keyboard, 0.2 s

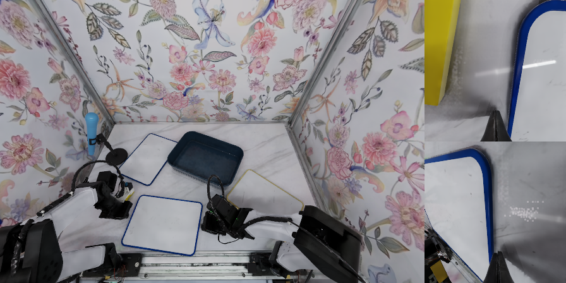R -34 777 192, -61 79 8, 78 62 -11, 0. L -367 778 234, 13 99 -2, 98 -13 -12, 0. Camera 794, 0 77 64, 100 0 0

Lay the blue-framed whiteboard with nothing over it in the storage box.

R> f2
